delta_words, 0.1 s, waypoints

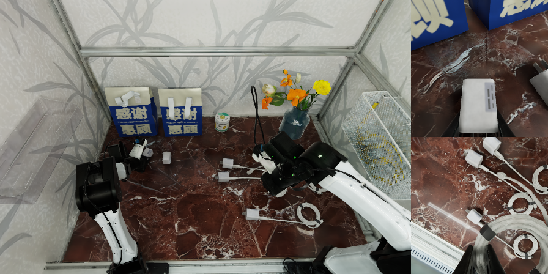R 204 643 334, -18 95 27, 84 1 54, 16. L -279 860 579, 30 62 72, 93 -1 -37, 34. Camera 875, 0 77 63, 100 -1 0

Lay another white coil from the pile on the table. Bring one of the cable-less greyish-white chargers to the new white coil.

R left 87 down 20 near 62 tipaway 1 ccw 15 close 16 L away 1 tipaway 0 close 34
